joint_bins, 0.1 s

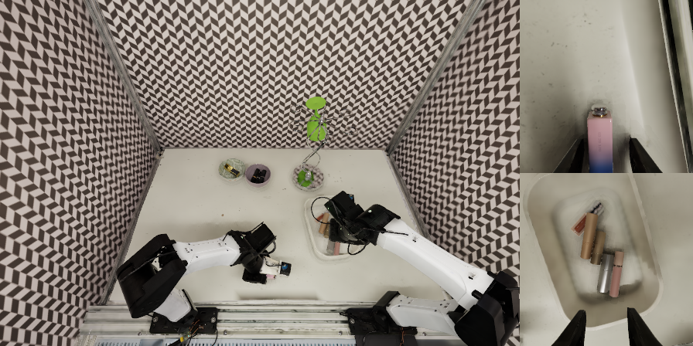R joints 36 72 58 -61 16 43, 230 -191 137, 36 -7 -93, -16 -99 1, 40. L joints -53 87 42 -31 16 47, 132 57 19, -9 -35 -93, -98 21 2, 39. Camera -115 70 877, 63 0 -78, 0 -100 0

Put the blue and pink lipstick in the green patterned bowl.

128 128 128 128 128 128 108 128 128 128 128 128 128 108
